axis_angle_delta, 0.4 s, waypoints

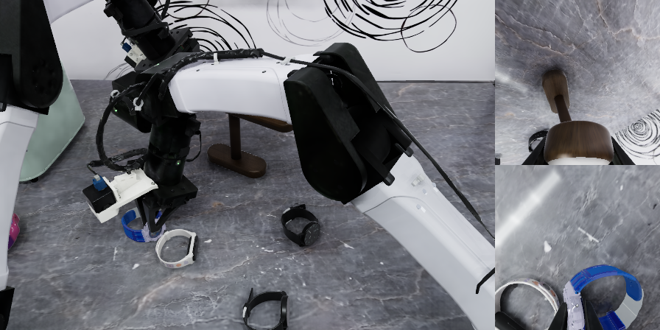R 249 162 38, -20 29 -94, 73 68 5, 16. L 477 122 148, 11 -46 -88, 81 -47 35, 49. Camera -198 -20 541, 76 5 -65, 5 -100 -2

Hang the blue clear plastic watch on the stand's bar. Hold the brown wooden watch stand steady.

right position: 0.0 0.0 0.0; rotation: -0.17 0.27 -0.95 0.3; gripper: 0.9
left position: 0.0 0.0 0.0; gripper: 4.1
